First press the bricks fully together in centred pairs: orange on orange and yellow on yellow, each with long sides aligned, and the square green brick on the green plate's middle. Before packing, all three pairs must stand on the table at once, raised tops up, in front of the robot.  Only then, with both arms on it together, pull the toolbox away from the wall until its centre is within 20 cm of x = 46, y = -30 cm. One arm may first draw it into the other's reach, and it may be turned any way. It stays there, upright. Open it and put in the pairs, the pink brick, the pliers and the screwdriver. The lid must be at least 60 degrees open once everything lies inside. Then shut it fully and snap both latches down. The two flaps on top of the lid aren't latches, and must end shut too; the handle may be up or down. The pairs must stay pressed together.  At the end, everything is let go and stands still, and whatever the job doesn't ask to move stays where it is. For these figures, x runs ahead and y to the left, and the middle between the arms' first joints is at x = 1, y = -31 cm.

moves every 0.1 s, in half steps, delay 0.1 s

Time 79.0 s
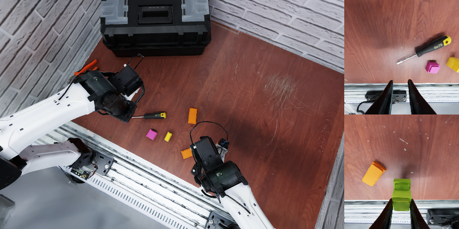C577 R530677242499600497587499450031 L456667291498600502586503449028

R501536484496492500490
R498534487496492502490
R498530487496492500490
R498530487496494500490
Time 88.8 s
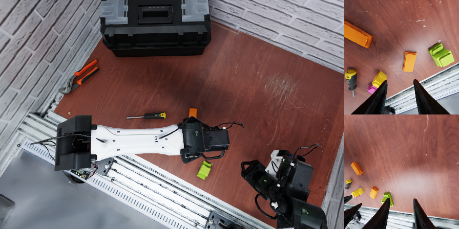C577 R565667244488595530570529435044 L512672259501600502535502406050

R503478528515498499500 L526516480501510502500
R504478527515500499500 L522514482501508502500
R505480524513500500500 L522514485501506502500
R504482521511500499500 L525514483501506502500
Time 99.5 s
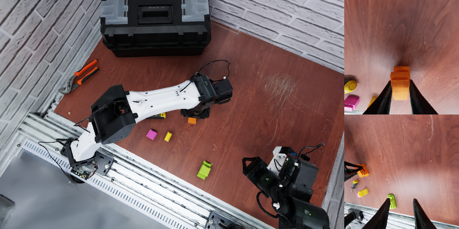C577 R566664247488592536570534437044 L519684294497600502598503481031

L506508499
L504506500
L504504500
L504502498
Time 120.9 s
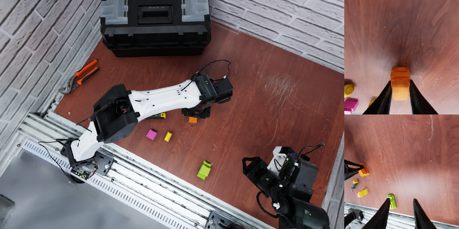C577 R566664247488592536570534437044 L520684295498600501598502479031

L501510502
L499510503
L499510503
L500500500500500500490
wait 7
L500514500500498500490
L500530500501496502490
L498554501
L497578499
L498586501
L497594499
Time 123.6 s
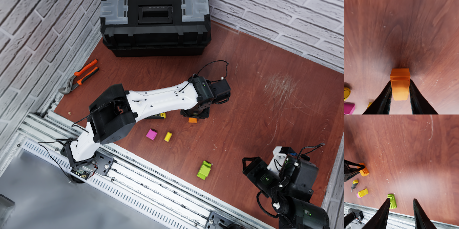C577 R566664247488592536570534437044 L520685295502600502598499480031

L499510503497498508490
L497486499497498508490
L497474499499498507490
L497464499
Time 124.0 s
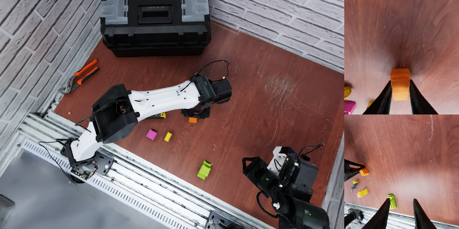C577 R566664247488592536570534437044 L521686295499600501598501480031

L498460501
L497456499
L498462501
L500466500
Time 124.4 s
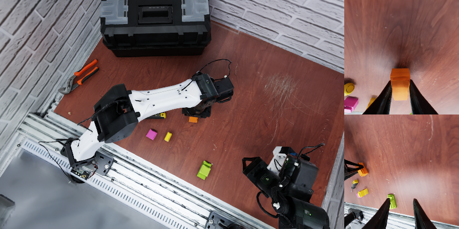C577 R566664247488592536570534437044 L520683295497600501598503480031

L500470500
L501472502
L503472501
L503472501
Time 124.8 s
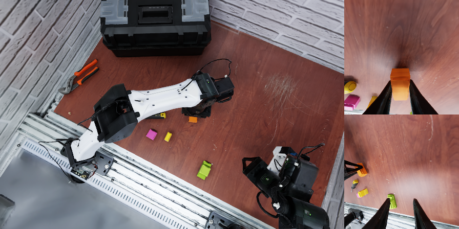C577 R566664247488592536570534437044 L520683295497600500598503480031

L503476501
L500482500
L499486498
L502488499
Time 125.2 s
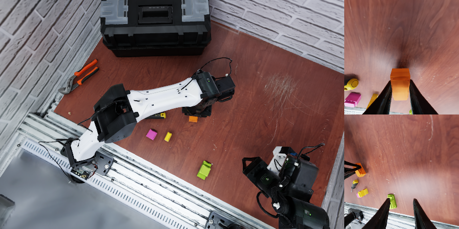C577 R566664247488592536570534437044 L520681295496600501598504481031

L503488501
L504488503
L504488503
L505488502
L504490500
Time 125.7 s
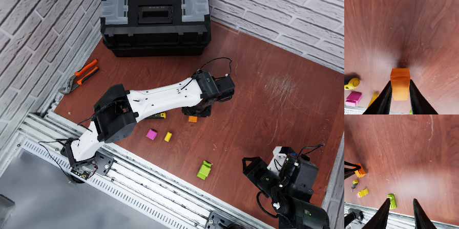C577 R566664247488592536570534437044 L520681295496600501598504481031

L503494501
hold
hold
hold
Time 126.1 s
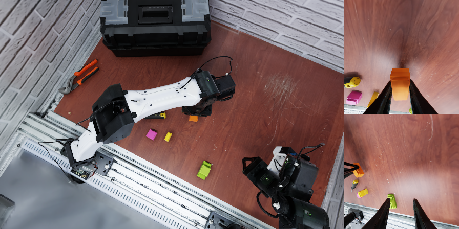C577 R566664247488592536570534437044 L520679295498600502598503481031

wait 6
L492500479500508500490
L483496457500514500490
L472498434500520500490
L474498417501524497490
L477504413500526496490
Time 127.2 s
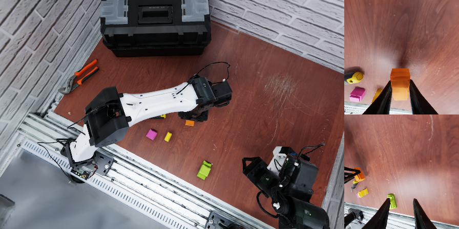C577 R566664247488592536570534437044 L515679287496600501597504475031

L479506417500526496490
L479506426501522497490
L482504433501518497490
L486502444501516497490
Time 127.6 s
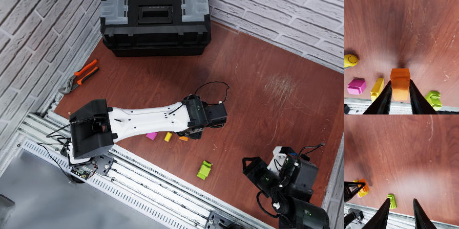C577 R566664247488592536570534437044 L511679274497600502593504463031

L489512459501510497490
L490520471501508497490
L491524478
L495522480
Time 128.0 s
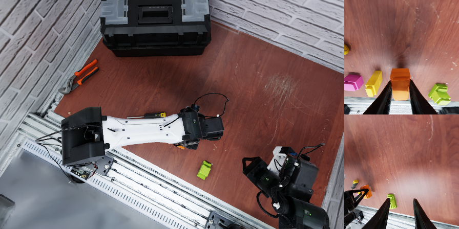C577 R566664247488592536570534437044 L509681268498600502591503458031

L498516483499504498490
L501516488
L501518493
L499520494
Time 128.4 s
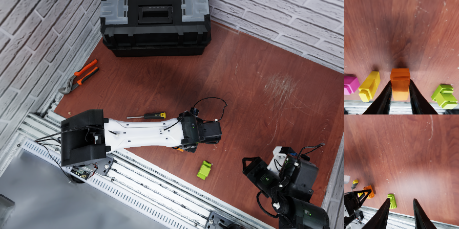C577 R566664247488592536570534437044 L509683266499600502590502457031

L497522495
L497518495
L497514495
L497512495
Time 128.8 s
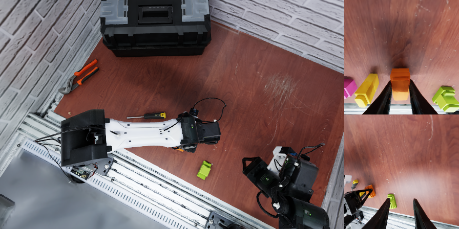C577 R566664247488592536570534437044 L509684266500600502590501457031

L496512493
L495512494
L495510494
L496510496
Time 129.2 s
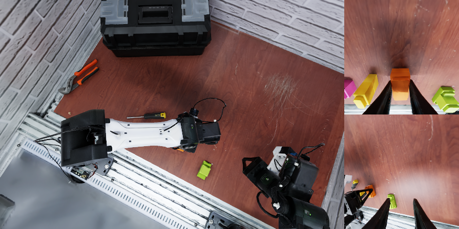C577 R566664247488592536570534437044 L509685266500600502590501457031

L498508496
L498508496
L498506496
L499506498
L497506499
L497506499
hold
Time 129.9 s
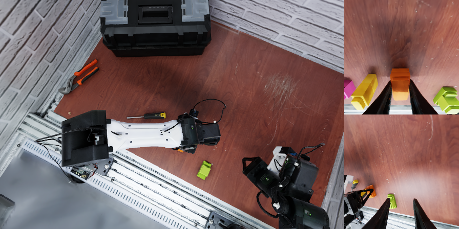C577 R566664247488592536570534437044 L509686266499600502590502456031

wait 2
L500500500
hold
L500500500501498502515
L500500500501498502515
L500500500500498500513
L500496500
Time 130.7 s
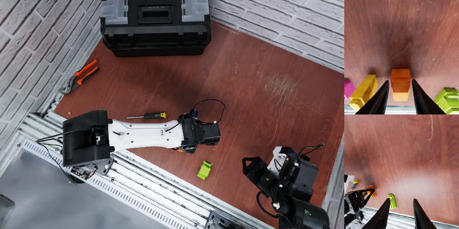C577 R566664247488592536570534437044 L508686266498600502590503457044

L503492501
L501492502
L496466502502500499500
L492438502504502498500
R490500516505504502500 L488414517508502494500
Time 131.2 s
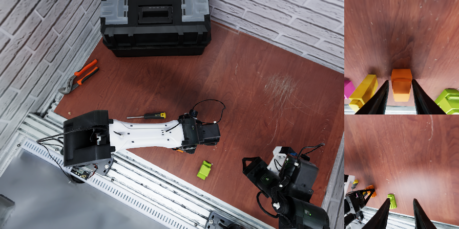C577 R566664247488592536570534437044 L507686266496600501590504457044

R480500532511508504500 L487396533514502488500
R472500547516510505500 L485392546521502488500
R464502562520516508500 L480406563523504488500
R463504574523520511500 L477422580524504490500
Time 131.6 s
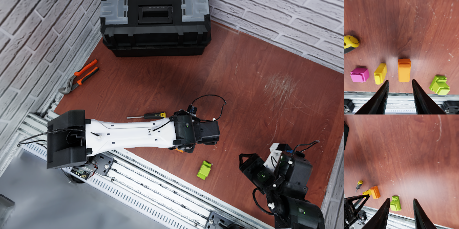C577 R561663252487590542568539438044 L506672268502600507590501456044

R459504585528524511500 L475432595525504492500
R475500566524522508500 L481448574520504495500
R475496571526524507500 L482450571519506493500
R474494578529526508500 L482446576521506492500
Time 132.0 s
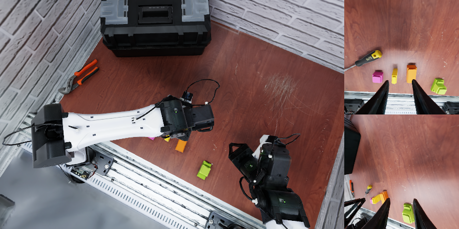C577 R555664261486585551562548437044 L502666279503599514590503457044

R464496589529526510500 L479438588523506488500
R476498570524522508500 L483446573520506490500
R478492573529524508500 L480448572520506490500
R474488578531524509500 L477450576520508490500
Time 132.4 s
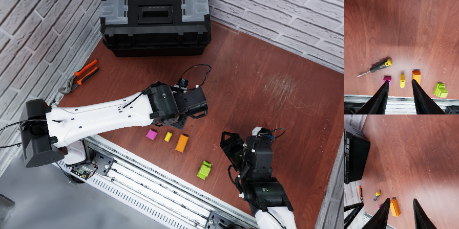C577 R550664271488579560554556438044 L499660289507598520590503457044

R461490588534524510500 L473446589522506489500
R474492569526522507500 L477454571521506492500
R477484571530524507500 L477456571521506492500
R476476581534526510500 L477458576521508492500
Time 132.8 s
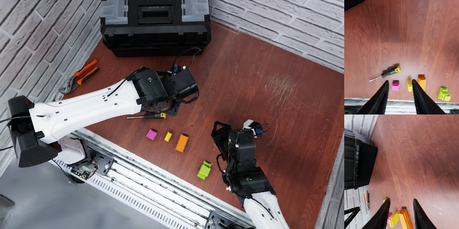C577 R544666280490573568548564439044 L495656298508596525590504457044

R464478594537526511500 L473452589523506488500
R474474578531520509500 L477456576522504489500
R472462583536522509500 L480454572522506489494
R470456588541524511500 L479458575522508489494
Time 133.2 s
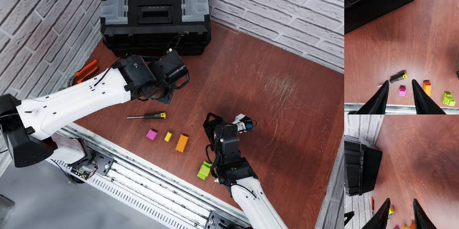C577 R539668289493566575540570442044 L490652309511595530590504457042

R459462598541526511500 L471454590523508488500
R470468575534520510500 L478456573522506489500
R475464575534522510500 L481454570521508488493
R473462580537524511500 L483454573521510488493
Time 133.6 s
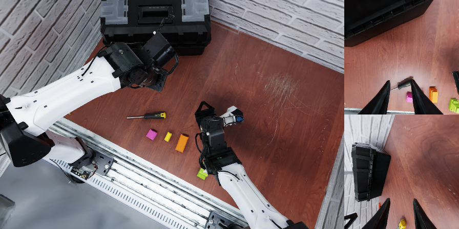C577 R533667299498556583533578448044 L485649319512593535590505457036

R461466593539526512500 L478450587522508487500
R469472569532520511500 L484452575522506487500
R473472567532522511500 L488446575524508486492
R473468571535524512500 L490444579523510484492
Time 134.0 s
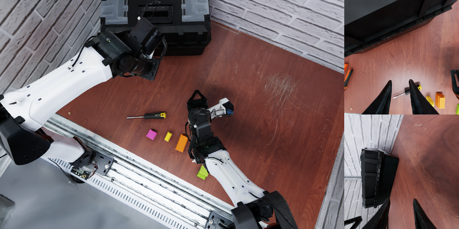C577 R527667309503546589526585455044 L480648328513591539590505456029

R462472586538524513500 L480440595525508483500
R469478560529518510500 L486446580524506486500
R473480558529520510500 L490452579525508488493
R473476563530522512500 L490458583523510488493
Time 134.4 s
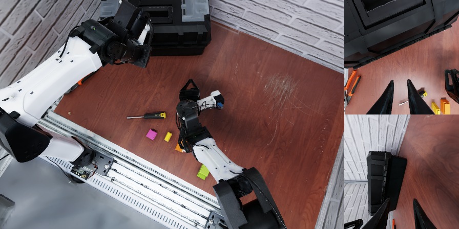C577 R521666320508535593520591464044 L474643338517588544590505457022

R461478579536524514500 L482458598525510488500
R469486555527518509500 L485462588522506489500
R472490552525520510500 L486464585522508489493
R472488556528522511500 L489464586523510488493
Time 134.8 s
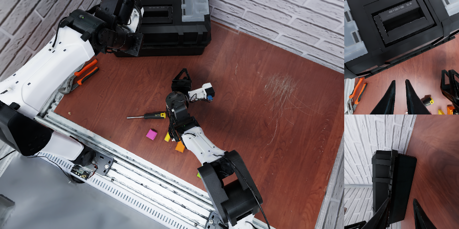C577 R515665330515524596513596475044 L470641348519586548590504457015

R462486572531524514500 L479462602525508488500
R470496548522518509500 L482464585524506490500
R475502539520518508500 L484464586524508490495
R477500540520518508500 L485464588524510490495
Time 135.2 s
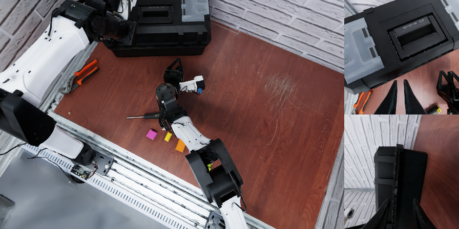C577 R509664340522513597507599486044 L465640358522583551590503456009

R471498554525520510500 L478462605526508489500
R478506536517514507500 L481464588525506492500
R486512512508510503500 L482466585525508492495
R496512496502506499500 L483464587527510491495
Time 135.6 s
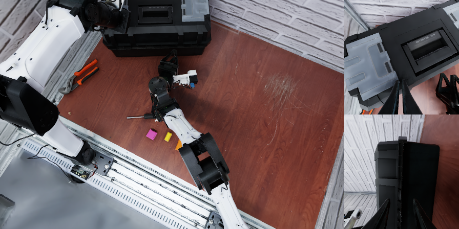C577 R506664347528504596502600495044 L460639369524580555590503456000

R498506496 L474462605529508490500
R496506497 L476466588525506492500
R496506497 L478468587525506492500
R496508497 L480466586526508494500
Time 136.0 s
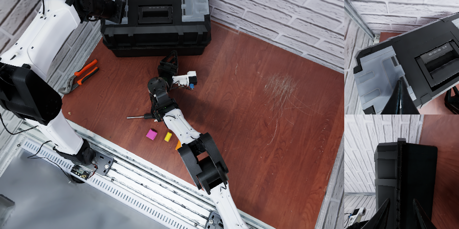C577 R506664347530504595502600496044 L456639379527577558590502456000

R495508498 L477464594528508493500
R495508498 L476466586526506494500
R496506500 L478468573524506495500
L485468563522508496500
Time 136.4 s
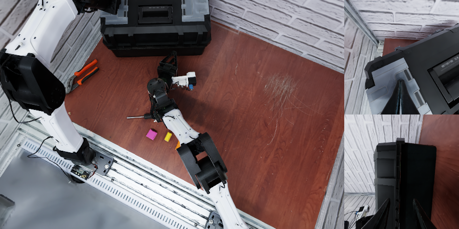C577 R505665347530503595502600496044 L452639389529573562590502456000

L489466559522508496500
L489468555522506496500
L488470548521504496500
L488470544519504497500
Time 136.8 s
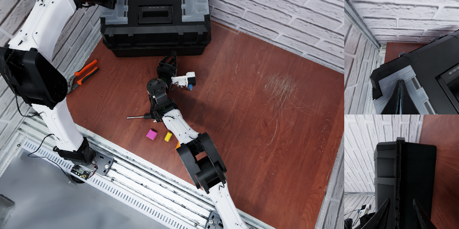C577 R505665347530503595502600496044 L450638394530571563589502455000

L489470546519504497500
L488470544519504497500
L487474542518504496500
L490476534516504496500
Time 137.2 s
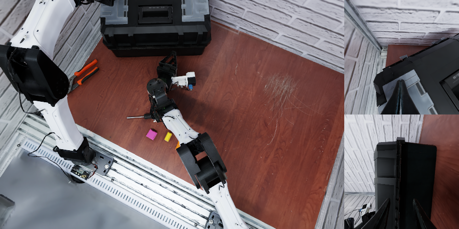C577 R505665347530503595502600496044 L449638397531570565589502455000

L493474530517504498500
L494472528517504498500
L495470527517504498500
L495470527517504498500
L495470527517504498500
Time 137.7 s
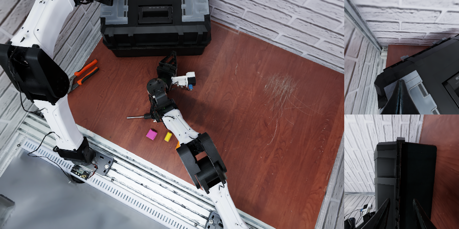C577 R505665347530503595502600496044 L449638398532569565589502454000

L495474525515502499500
L497482517511502499500
L500492509
L502498504
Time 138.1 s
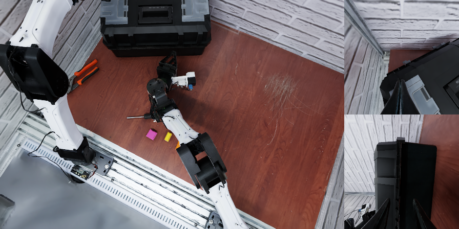C577 R505665347530503595502600496044 L448634401533565569588505453000

hold
hold
hold
hold
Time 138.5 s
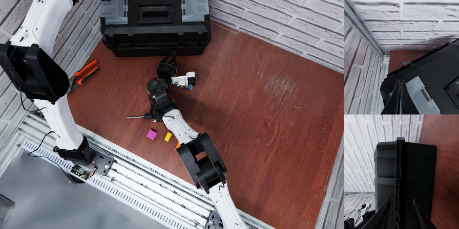C577 R505665347530503595502600496044 L448635401533564569588505453000

hold
R501486520 L502508504
R498474537 L504516507
R498476537 L504516507
R507492537 L506524513
R518516536491500495500 L508526516
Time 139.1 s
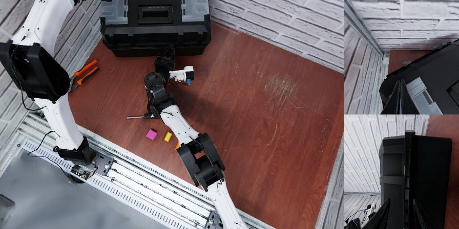C577 R504658351530500595500600500044 L449637402533565568588505453000

R517528530490498494500 L507522514
R516530528490498494500 L508520512
R517528530490496494500 L507516510
R518528527491496495500 L507516505
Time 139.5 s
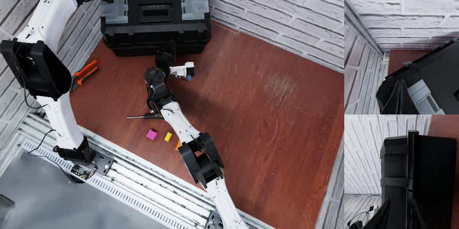C577 R504658355531500595500600500044 L449640404533564569588505453000

R516528519491496495500 L506522504
R515526513491496495500 L506526499
R515526513491496495500 L505534497
R515526513491496495500 L506540495
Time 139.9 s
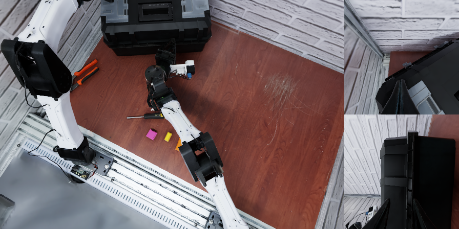C577 R505658356531500595500600500044 L449640406534562571588506453000

R515526513491496495460 L505542493494498501500
R512526512491498495460 L505546488492498502500
R512510507497500499476 L504546485487498502500
R508484503 L504544480486498503500
